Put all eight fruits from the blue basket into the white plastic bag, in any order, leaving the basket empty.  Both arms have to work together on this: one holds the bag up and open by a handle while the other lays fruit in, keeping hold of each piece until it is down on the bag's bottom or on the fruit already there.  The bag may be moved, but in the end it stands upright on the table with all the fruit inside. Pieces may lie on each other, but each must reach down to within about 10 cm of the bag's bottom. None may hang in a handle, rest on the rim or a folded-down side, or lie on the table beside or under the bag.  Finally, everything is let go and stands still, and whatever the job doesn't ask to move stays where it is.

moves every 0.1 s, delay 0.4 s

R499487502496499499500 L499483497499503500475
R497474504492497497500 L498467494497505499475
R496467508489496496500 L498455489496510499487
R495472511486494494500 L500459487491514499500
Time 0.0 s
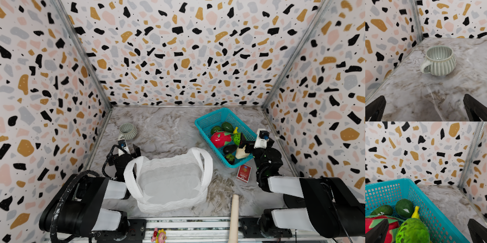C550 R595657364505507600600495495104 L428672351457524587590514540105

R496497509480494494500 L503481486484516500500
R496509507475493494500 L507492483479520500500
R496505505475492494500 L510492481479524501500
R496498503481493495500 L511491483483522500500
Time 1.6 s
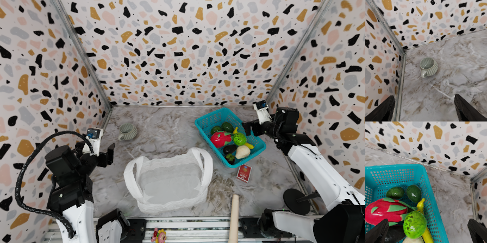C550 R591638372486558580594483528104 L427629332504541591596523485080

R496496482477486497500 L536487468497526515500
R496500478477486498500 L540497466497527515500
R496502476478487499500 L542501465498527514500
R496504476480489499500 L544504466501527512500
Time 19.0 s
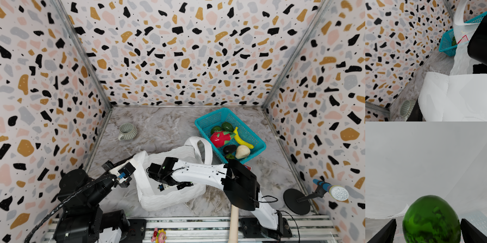C550 R511688319532588534459480589084 L463624316553517583562558448007

hold
hold
R492489496495498505500
R485477491490497511500
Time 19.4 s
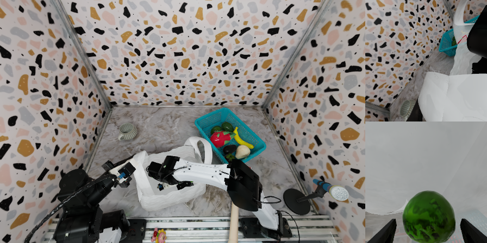C550 R511686319530589534459480589084 L463624316553517583562558448007

R479467488485496516500
R478462486483496519500
R479464485482496520500
R481469485481497520500
R480471484480497520500
R478469484480498522500
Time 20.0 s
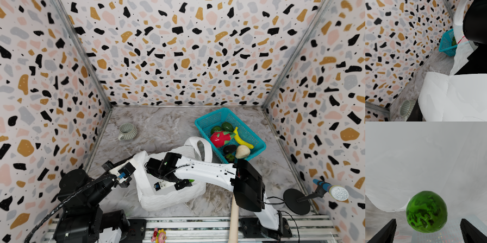C550 R504678316516595526458483589084 L463624316553517583562558448007

R477465485481500523500
R477461485481502523500
R476457485481505524500
R476455485481507524500
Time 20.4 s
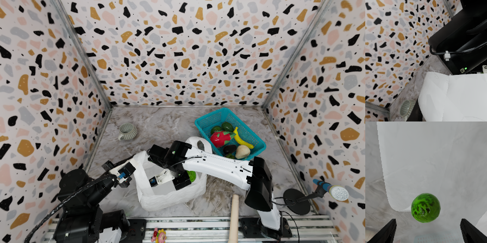C550 R499668313497600509458490590084 L463624316553517583562558448007

R479453485481510522500
R480450486481513522500
R482447487481516520500
R484445488481519519500
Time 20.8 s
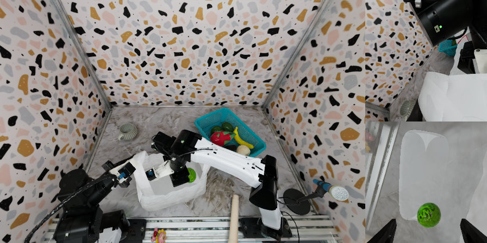C550 R494656309477597493462498593084 L463624316553517583562558448007

R484441489483522518500
R488442491485524516500
R492444494487526514500
R495447495489527513500
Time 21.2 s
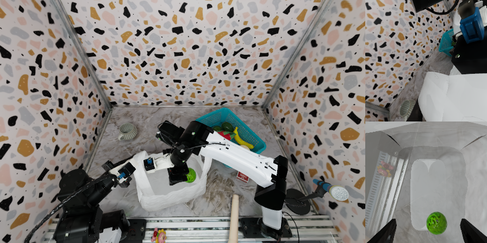C550 R490642306459590483474506596084 L463624316553517583563558448007

R499450498491528512500
R501452500494529511500
R505454505496530511500
R509456509497531511500
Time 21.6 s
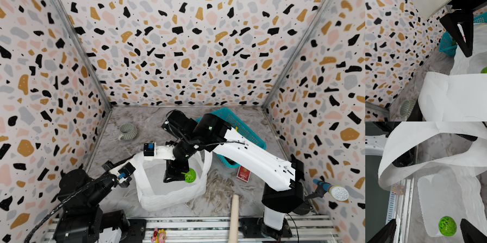C550 R490626304445582486497515599084 L463624316553517583563558448007

R515458513496531511500
R519459516495531512500
R525461518494530512500
R531463520492529512500
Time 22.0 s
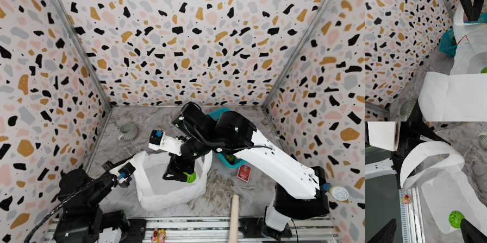C550 R494613302438578498521520596084 L463624316553517583563558448007

R534467523491528512500
R533472524490526512500
R522479520491520510500
R521484520490519509500
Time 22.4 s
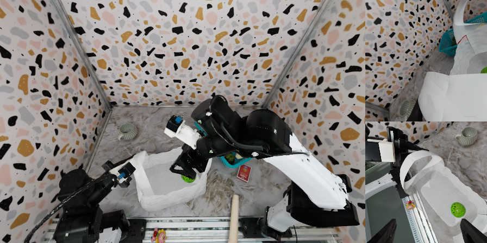C550 R504603304434574511544526586084 L463624316553517583563558448007

R522488522488519509500
R516489518490515508500
R518491518489515509500
R519493519487516509500
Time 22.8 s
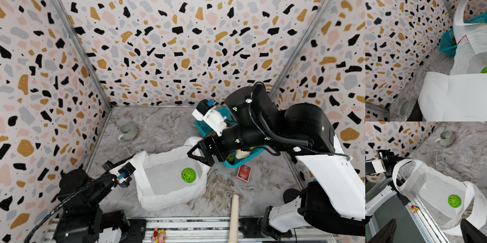C550 R517596310433571521561536571084 L463624316553517583563558448007

R521501525485519508500
R519509527484520507500
R513518526483519505500
R509523528482519504500
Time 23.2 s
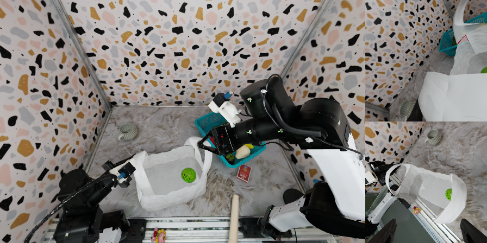C550 R526595315435572525571546554084 L463624316553517583563558448007

R505527531483520503500
R504530533484521503500
R501534535484521501500
R500533538486522501500
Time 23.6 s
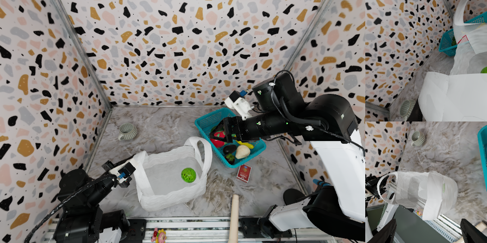C550 R535601322440576526580554528084 L463624316553517583563558448007

R495521534492516502500
R496526537492517501500
R497529540492519500500
R497525535494516500500
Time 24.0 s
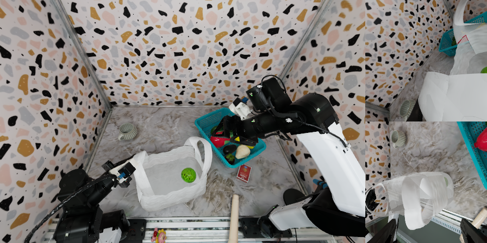C550 R540611327447582522584554501084 L463624316553517583563558448007

R498528538494518499500
R500531540493520498500
R500525536495517499500
R501529539494519498500
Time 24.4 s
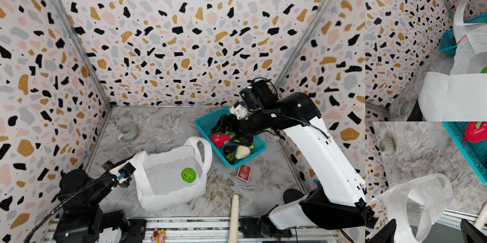C550 R541619333453586520585550482084 L463624316553517583563558448007

R502532540493521497500
R505536544492525496500
R507540547491527495500
R509539548492528495500
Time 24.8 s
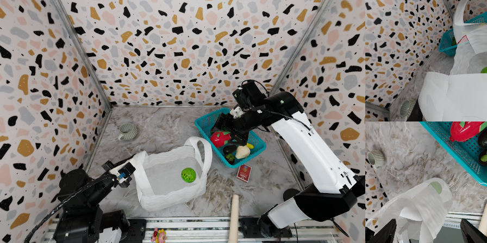C550 R543626338459589519583545466084 L463624316553517583563558448007

R510537547493528495500
R511534548494528495500
R512533548496528495500
R509524538498521496500
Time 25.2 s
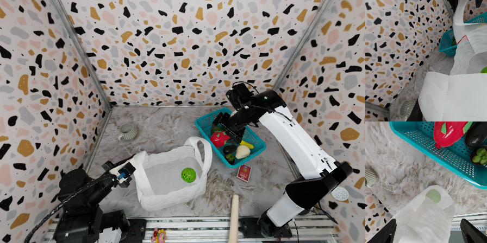C550 R545637347470594515575533443084 L463624316553517583563558448007

R511527536498521496500
R512528538498522495500
R511527535499520496500
R512531534499518496500
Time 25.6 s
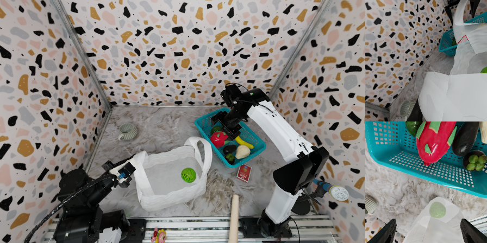C550 R549646357479597512561522424084 L463624316553517583563558448007

R512530530499516496500
R512528530500515496500
R510526529501513496500
R508523526501510497500
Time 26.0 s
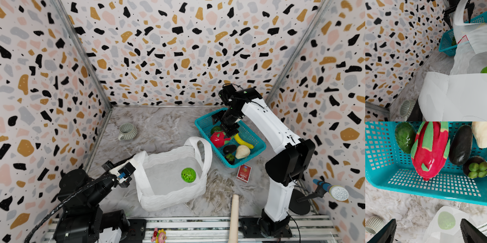C550 R552652363485598511549517415084 L463624316553517583563558448007

R507520523502508498500
R507519521502507499500
R507519519502506499500
R506520518502505498500
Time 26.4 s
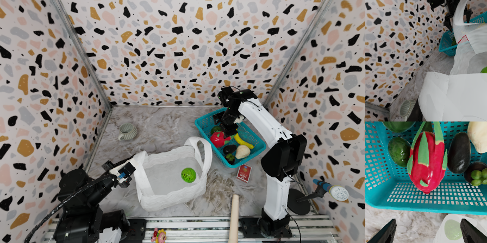C550 R555658368490599510541513410084 L463624316553517583563558448007

R506523516501505498500
R507525515500505498500
R507525514499505498500
R506522513499504498500
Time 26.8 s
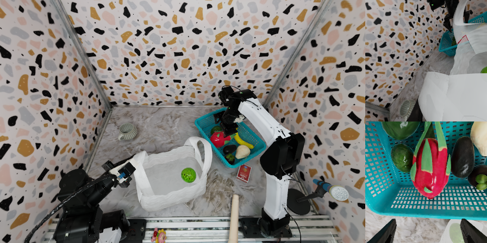C550 R556659371490599512538515409084 L463624316553517583563558448007

R504519512500504498500
R503517511500503498500
R504516510501503498500
R504515510500503498500
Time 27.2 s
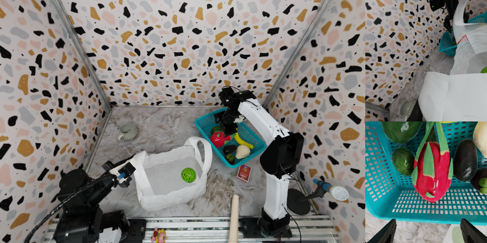C550 R557661372490599512537514408084 L463624316553517583563558448007

R503514508500503499500
R503510506
R501504503
R500499501
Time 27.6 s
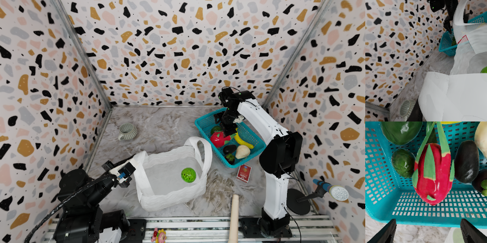C550 R557663373491599512536514408084 L463624316553517583563558448007

hold
hold
hold
hold
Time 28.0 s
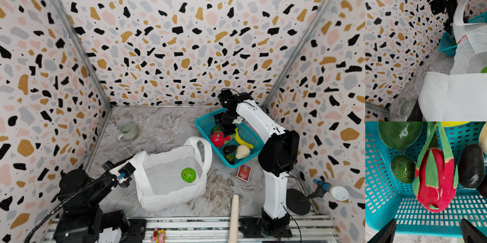C550 R558666375492599512534514407085 L463624316553517583563558448007

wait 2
R500513494501500500520 L497500499
R500527490503501501520 L494500498
R500536492502501501510 L492500497
R497527503504500501500 L494500495
R494508514507500502500 L500499494500504500494
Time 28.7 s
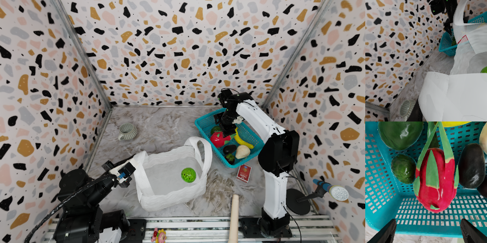C550 R558667374492599512534514407094 L463624315554517583562558448007

R494510514506500502500 L505496493501505500494
R496517509502500501500 L507495493501505501494
R497518505 L506495494501504500494
R497520504 L504495495
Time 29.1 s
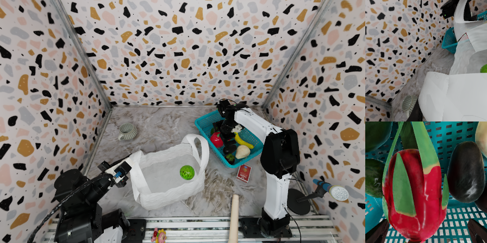C550 R559679371493599509533510406104 L458625316550518585565557450007

R497519503 L504494496
R497517502 L503495497
R497516502 L502497498
R497515502
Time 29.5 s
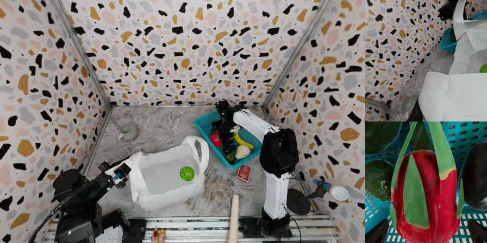C550 R559683373493599510533512406104 L460625315553517583563558448007

R497514502
R498514501
R498514501
R498512500
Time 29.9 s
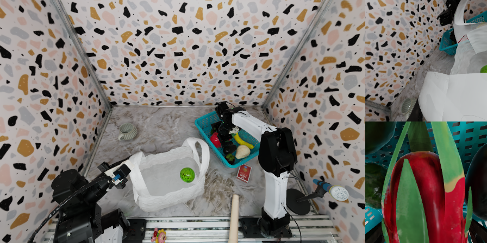C550 R558687373493599511533512406104 L460624314554517583562558448007

R498509500
R498507500
R498506500
R498506499
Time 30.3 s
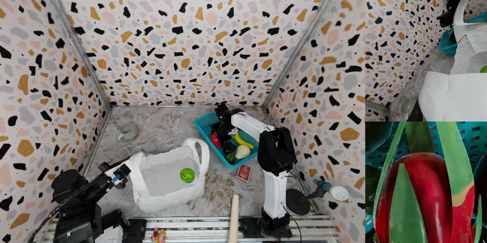C550 R558689374493599511533513406104 L460624314554517583562558447007

R498506499
R499505499
R499503499
R499502499
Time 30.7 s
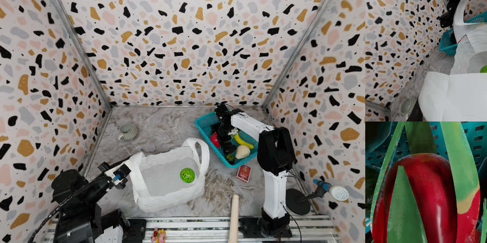C550 R558690374493599511533513406104 L460624314554517583562558447007

R499501499
hold
hold
hold
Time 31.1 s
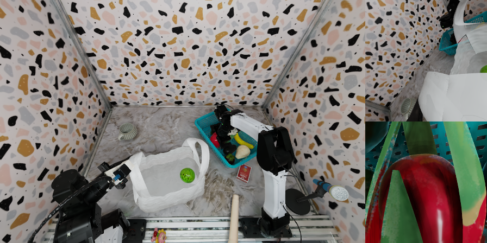C550 R558691374493599511533512406104 L460624314554517583562558448007

R499500499500500500492
R500500500500500500492
R500500500500500500484
R500499501500500500484
R500499501500500500484
R500499501500500500484
R500498501501500500484
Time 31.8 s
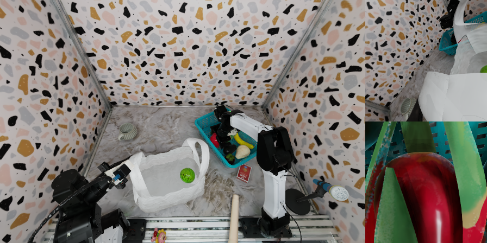C550 R558691374493599510533512406091 L460624314554517583563558447007

R500498501500500500484
R500498501500500500484
R501498501501500500492
R500498501501500500492
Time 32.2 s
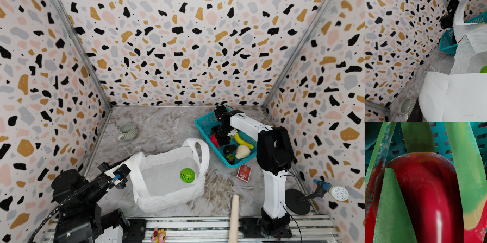C550 R558692374493599510533512406071 L460624314554517583563558447007

R500499501500500500492
hold
hold
hold
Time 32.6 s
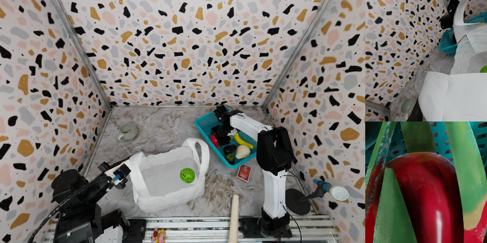C550 R558692374493599510533512406071 L460624314554517583563558447007

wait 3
R501483501501501501490
R502468501502502502490
R501448502505503505490
R499433502507504507490
R496420501509505510490
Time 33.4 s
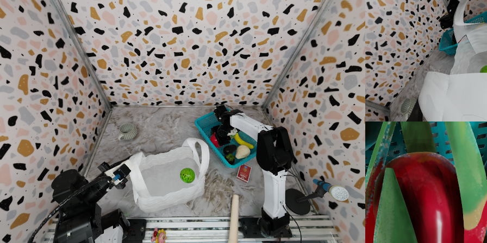C550 R558691374493599510533512406071 L460624314554517583563558447007

R494413502511505512490
R490416497511505513490
R485422492511504513490
R477427487511502513490
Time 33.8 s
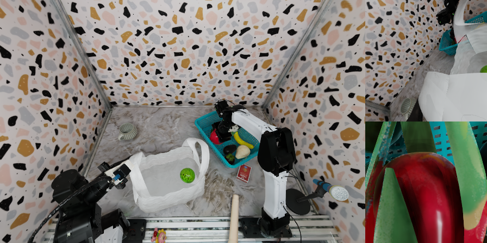C550 R557678376489598514531517406071 L460624314554517583563558447007

R471429484512501513490
R462430480513499514490
R458430478515498514490
R457432477516497514490
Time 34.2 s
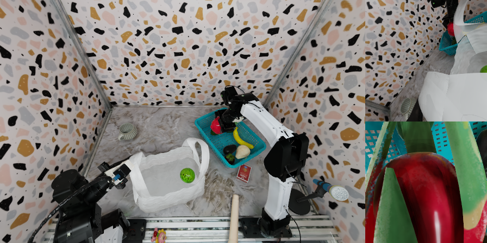C550 R554656377480595526524530408071 L460624314554517583563558447007

R457433477517496514490
R456434478518495514490
R456433480520494515490
R455432480521493515490
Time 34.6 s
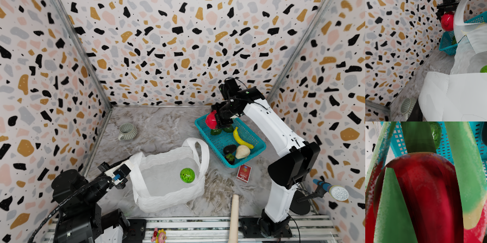C550 R541639370470589535523542412071 L460624314554517583563558447007

R456431480522493514490
R456432477523491514490
R456434474523490514490
R462441473521490513490
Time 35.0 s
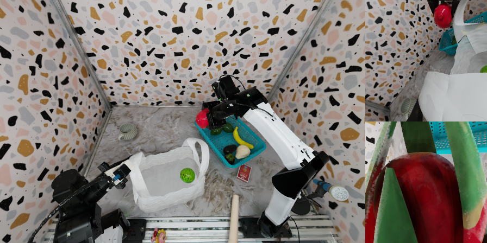C550 R526626361459582541526553419071 L460624314554517583563558448007

R466445475520491512490
R471448478519492512490
R473452476517491511490
R474453473517489511490
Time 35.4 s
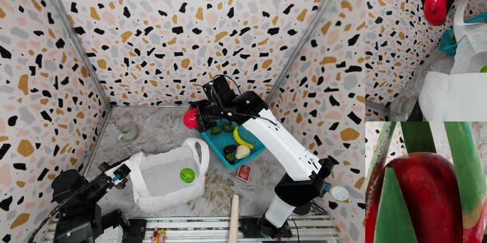C550 R511615351448573545531565431071 L460624314554517583563558448007

R474454471516488510490
R475456468515487510490
R476458466514486510490
R478461467513486510490
